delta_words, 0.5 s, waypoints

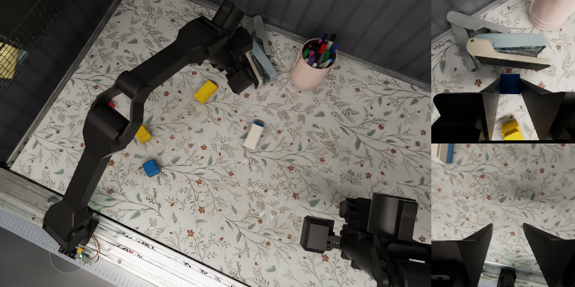R 261 611 -19, 5 97 24, 98 0 -18, 53. L 63 704 430, 43 87 24, 48 0 -87, 27. Camera 743, 0 96 27, 100 0 0

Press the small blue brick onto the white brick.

R open 1 L right 32 up 41 near 181 tipnear 2 ccw 33 tipleft 1 close 27
